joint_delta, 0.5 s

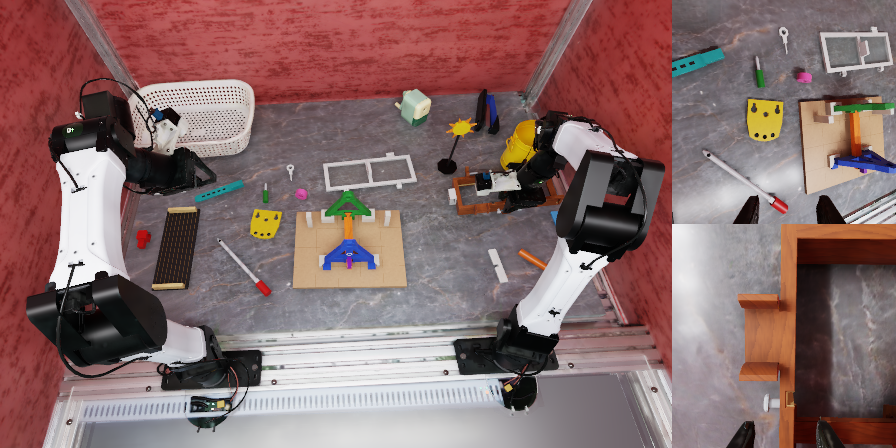R joints -17 112 82 -62 -11 -106, 340 -380 51, 1 17 -98, 100 -3 1, 32. L joints 13 83 87 -76 31 10, 310 284 244, 37 -45 -82, -12 -89 43, 33. Camera -133 34 831, 49 0 -87, -5 -100 -2

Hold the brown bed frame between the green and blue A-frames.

R506503495509499508501 L500500500500500500501
